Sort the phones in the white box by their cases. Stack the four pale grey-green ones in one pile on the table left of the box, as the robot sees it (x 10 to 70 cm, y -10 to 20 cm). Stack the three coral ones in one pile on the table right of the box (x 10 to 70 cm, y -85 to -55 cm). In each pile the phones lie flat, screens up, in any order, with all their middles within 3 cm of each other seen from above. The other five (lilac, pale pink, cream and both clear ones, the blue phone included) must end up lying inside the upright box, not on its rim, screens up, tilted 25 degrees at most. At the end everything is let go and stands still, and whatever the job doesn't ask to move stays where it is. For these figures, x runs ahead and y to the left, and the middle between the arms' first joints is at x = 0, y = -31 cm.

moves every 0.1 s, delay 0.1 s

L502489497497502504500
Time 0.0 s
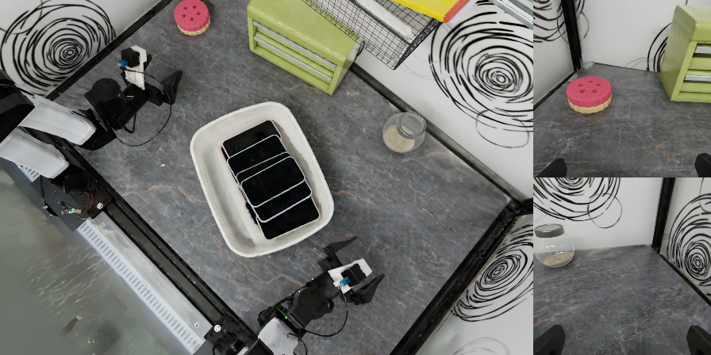C576 R554697254584512553553499415094 L434699374552517584586492449093

L504477494494505507500
L513472484492507510500
L522480475489508513500
L527508465484509520500
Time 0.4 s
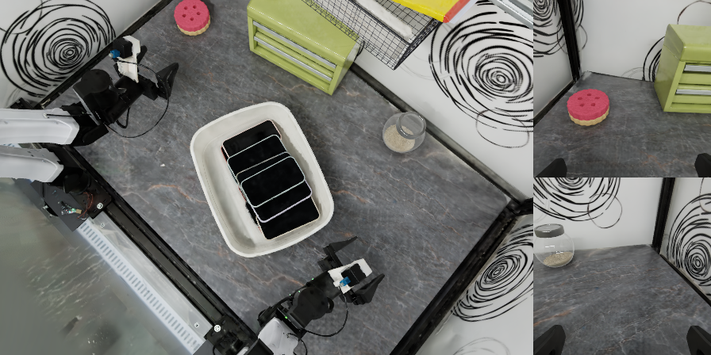C576 R554697254584512553553499415094 L436687372555517582584491446093

L523524463481508524500
L518522465483505523500
L517513466485504520500
L517506466487504517500
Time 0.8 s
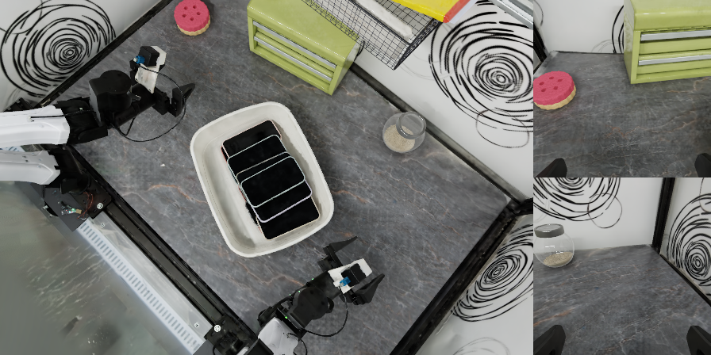C576 R554697254584512553553499415094 L447689360560540570577498436093

L517505467488504517500
L517508467488503518500
L517509466488504518500
L517508466488504517500
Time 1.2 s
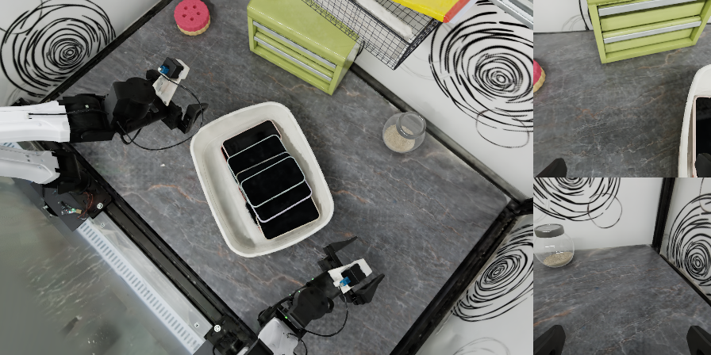C576 R554697254584512553553499415094 L456689347558556558570501429093

L517506467489504516500
L518505467489504516500
L518504465489504516500
L518504464488505516500
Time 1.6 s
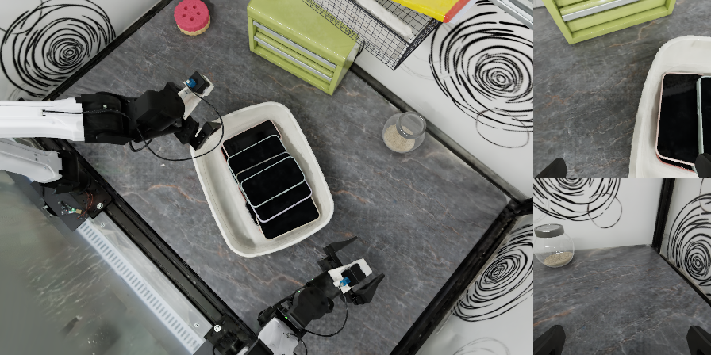C576 R554697254584512553553499415094 L463690338554569549565503424093

L518504463488506516500
L517505463488506517500
L517505462488506517500
L517505461488506517500
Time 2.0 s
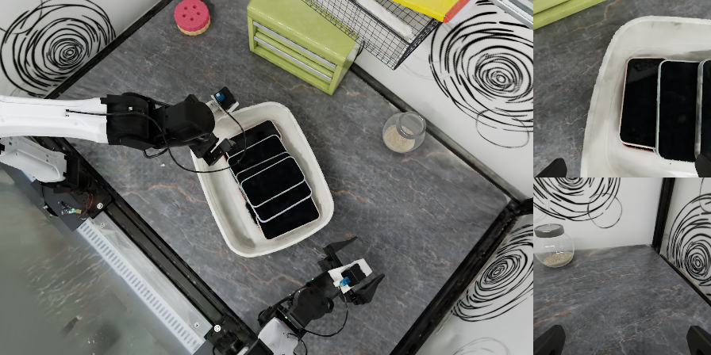C576 R554697254584512553553499415094 L473690325546582535558503418093

L516506461488507517500
L515506461488507517500
L514506461489506517500
L513507461492504513500
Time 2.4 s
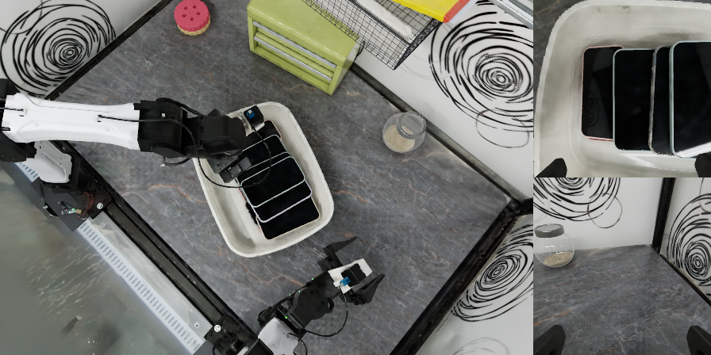C576 R554697254584512553553499415094 L483690313537590522550500414093

L512508463495502510500
L504507473498500507500
L505506479499498505500
L506505484500498504500
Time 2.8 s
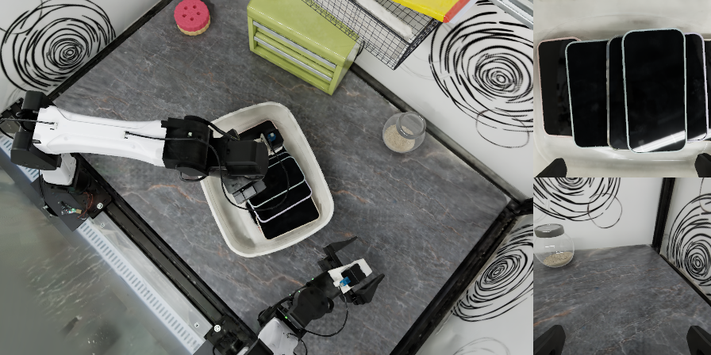C576 R554697254584512553553499415094 L488692301531594516546499411093

L509505485500498503500
L508506488501498503500
L503505491501498503500
L501507495501498503500
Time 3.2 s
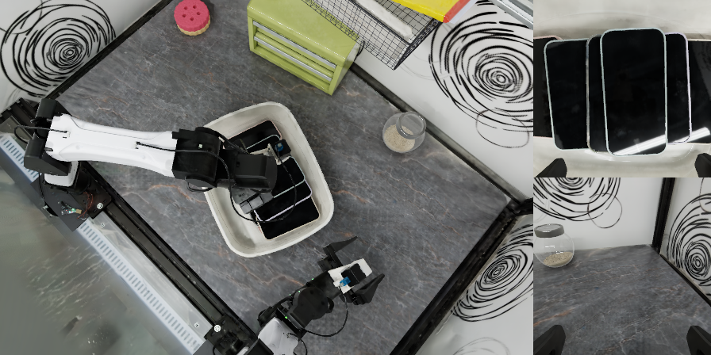C576 R554697254584512553553499415094 L492693296531594515547498412093

L500508498502498503500
L501509499502498502500
L502510498502499502500
L503510498
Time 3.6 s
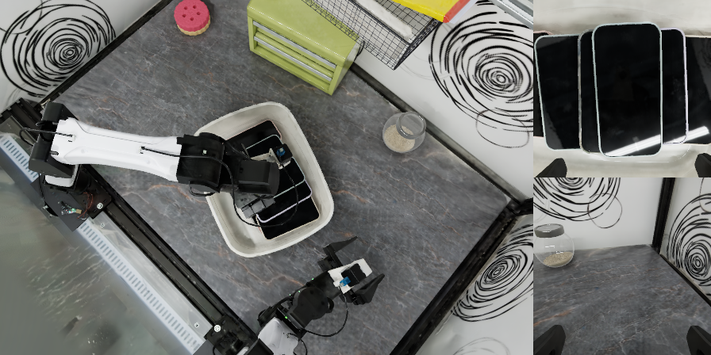C576 R554697254584512553553499415094 L492695295529594514548499412093

L504512498
L504511499
L502509500
L501507501
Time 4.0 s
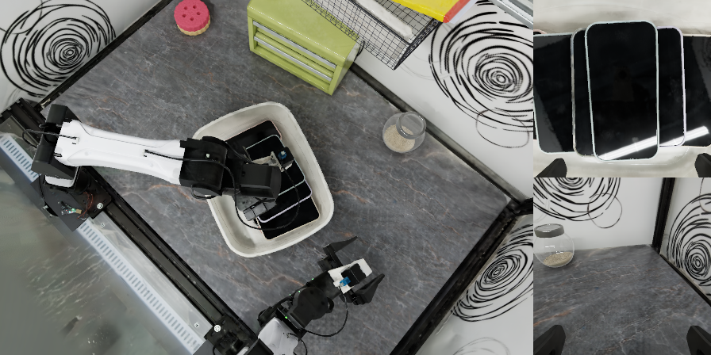C576 R554697254584512553553499415094 L493696294529595514547499412093

L500506502502499502500
L500507502502499502500
L500507502502499502500
L500505501
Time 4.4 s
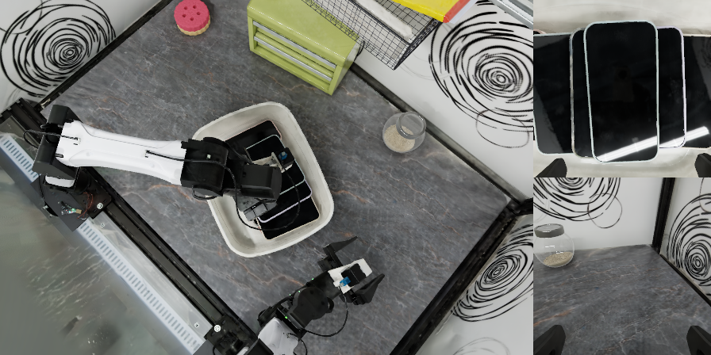C576 R554697254584512553553499415094 L493696294529595514547499412093

L500502501
hold
L500498500
L500497500
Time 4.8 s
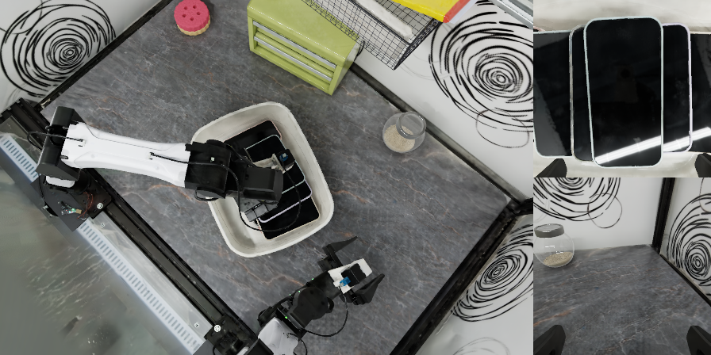C576 R554697254584512553553499415094 L493698294528595516548501412093

L499498500
hold
hold
hold
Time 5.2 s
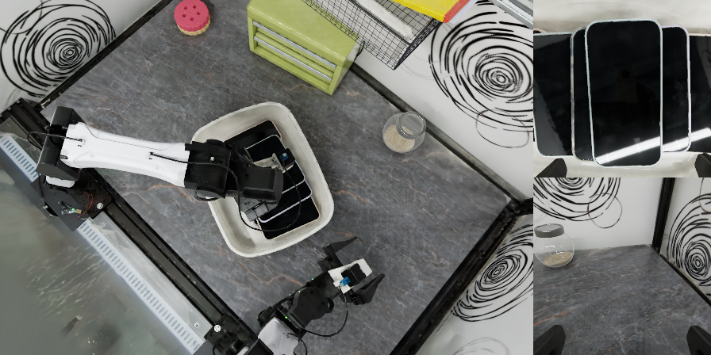C576 R554697254584512553553499415094 L493698294528595516548501412093

L507503505
L514506509499500499500
L523512514
L526516517498500499500
L524519517
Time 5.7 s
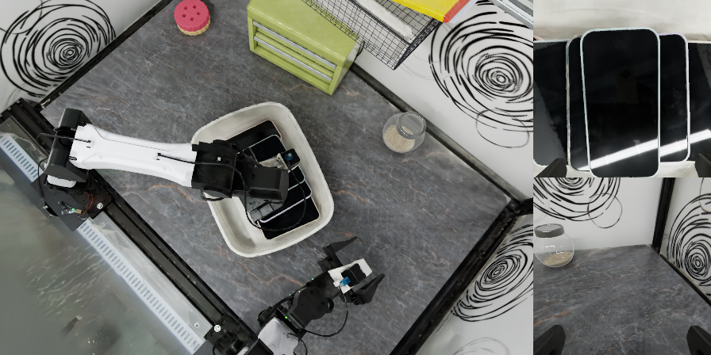C576 R554697254584512553553499415094 L497700295528595516549501413093

L519519512
L512517505498502498500
L509515500498502497500
L506515500498502498500
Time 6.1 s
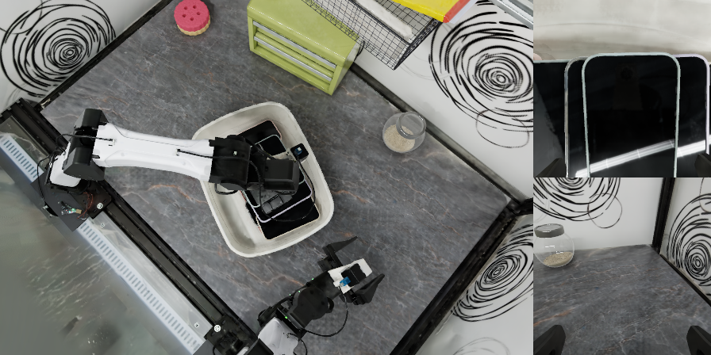C576 R554697254584512553553499415094 L501705299528595517550501413093

L503518500
L503514500
L503512500
L502511500
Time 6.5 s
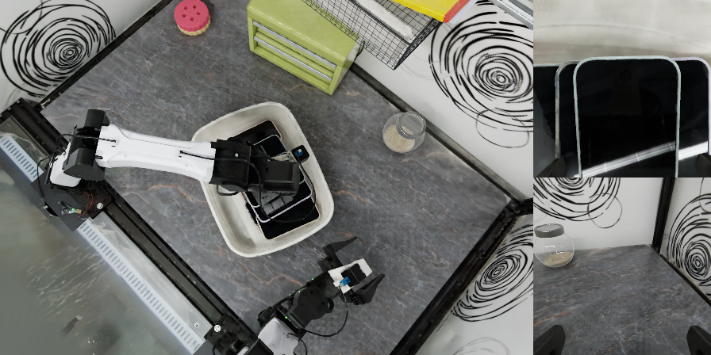C576 R554697254584512553553499415094 L502707299529594516550500413093

L501511501
L500511501
L499511501
L499511501
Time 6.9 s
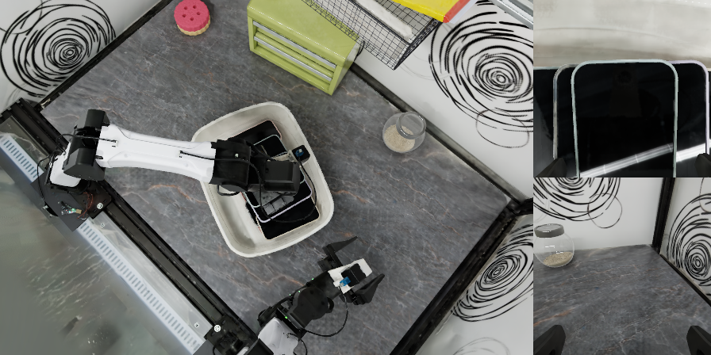C576 R554697254584512553553499415094 L503708299530594516549499413093

L499508501
L501504501
hold
L501501501500500500469
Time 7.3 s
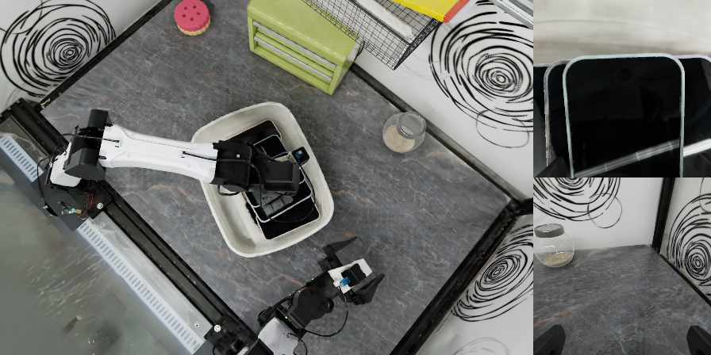C576 R554697254584512553553499415094 L502710299529595515548499412093

L500501501500500500469
L499501500500500500483
L499500499500500500490
L499501500500500500490
